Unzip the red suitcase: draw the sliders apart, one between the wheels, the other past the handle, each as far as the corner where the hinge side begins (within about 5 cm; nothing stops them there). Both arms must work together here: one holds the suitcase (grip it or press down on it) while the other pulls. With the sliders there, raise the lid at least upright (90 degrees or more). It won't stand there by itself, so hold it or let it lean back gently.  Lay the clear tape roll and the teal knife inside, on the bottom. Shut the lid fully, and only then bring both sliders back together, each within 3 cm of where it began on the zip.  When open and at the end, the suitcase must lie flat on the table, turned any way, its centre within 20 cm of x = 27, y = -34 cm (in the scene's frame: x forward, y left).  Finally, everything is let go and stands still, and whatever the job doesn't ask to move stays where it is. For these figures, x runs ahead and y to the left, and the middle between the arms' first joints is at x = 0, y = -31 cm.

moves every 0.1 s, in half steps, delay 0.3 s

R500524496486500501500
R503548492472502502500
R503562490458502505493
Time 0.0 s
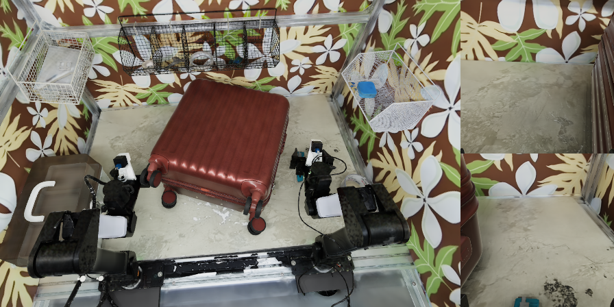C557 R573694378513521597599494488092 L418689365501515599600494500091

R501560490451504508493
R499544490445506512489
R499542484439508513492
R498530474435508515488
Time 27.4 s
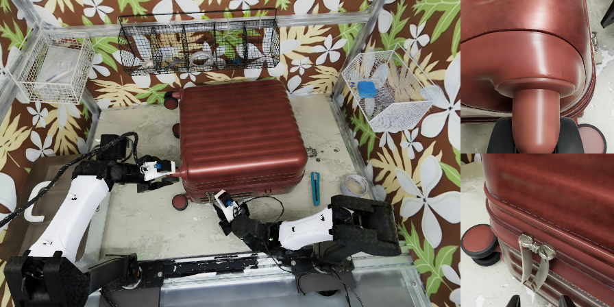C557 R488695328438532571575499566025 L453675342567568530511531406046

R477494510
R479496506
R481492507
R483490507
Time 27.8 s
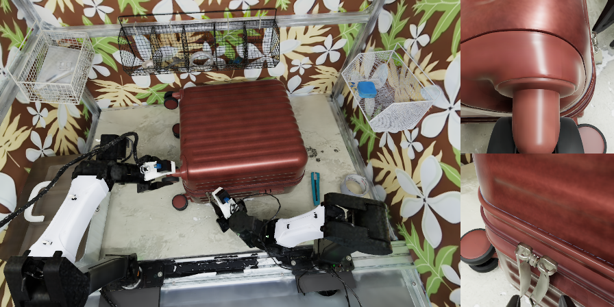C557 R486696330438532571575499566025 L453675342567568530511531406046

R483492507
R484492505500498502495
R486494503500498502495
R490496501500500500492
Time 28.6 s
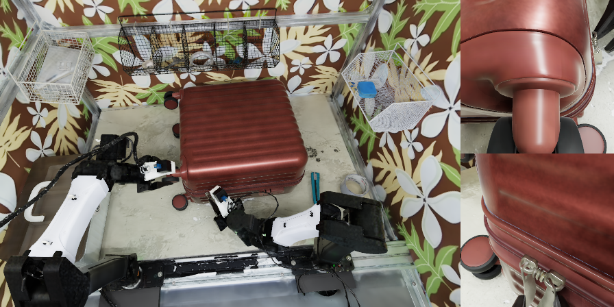C557 R484695331437531571575500566014 L453675342567568530511531406046

R502500500500500500495
R502500500500500500495
R502500500500500500495
R502500500500500500506
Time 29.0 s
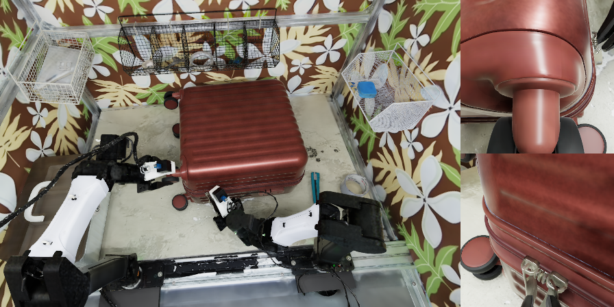C557 R484695331437531571575500566008 L453675342567568530511531406046

hold
hold
hold
R524508500498506496500
R544514501497510492500
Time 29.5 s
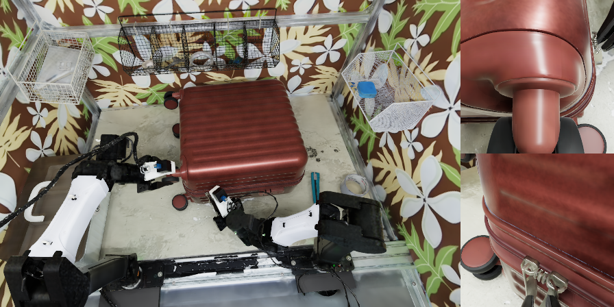C557 R484695331437531571575500566008 L453675342567568530511531406046

R586526503495514482500
R622538502494516473500
R651550498491512463500
R663562493490504453500
R652568482488488447500
R637572471486470443500 L500500506
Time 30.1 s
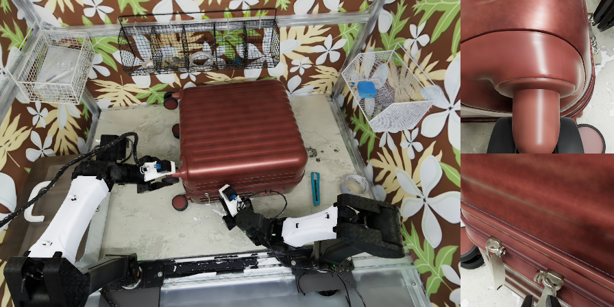C557 R497695332441534573578500563008 L453675341567568530512530405046

R609564462488456451500 L499500508
R586554457491444459500 L499500512
R562538457498440470500 L499500514
R543524457504438480500 L499500514
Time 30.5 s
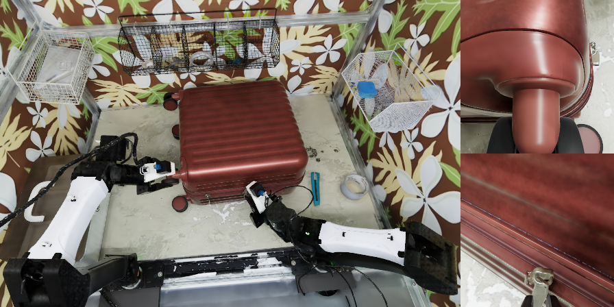C557 R518695333442541570576496565008 L453675340567569528512528405046

R531508460511440491500 L499500514
R523494464518440499500 L499500514
R525488468524446504506 L499500514
R528482472527450508500 L499500514
